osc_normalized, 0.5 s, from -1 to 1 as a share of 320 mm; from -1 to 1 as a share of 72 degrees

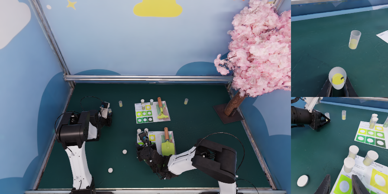R 261 82 57, 80 43 -41, 46 -89 -2, 35. L 477 281 14, 86 -29 -42, -32 -95 0, 19. Camera -129 64 895, 65 -1 -76, 0 -100 1

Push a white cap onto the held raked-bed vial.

[-0.309, 0.305, -0.027, -0.016, 0.025, 0.514, 0.24, 0.000, 0.000, 0.000, 0.000, 0.000, 0.000, 0.84]
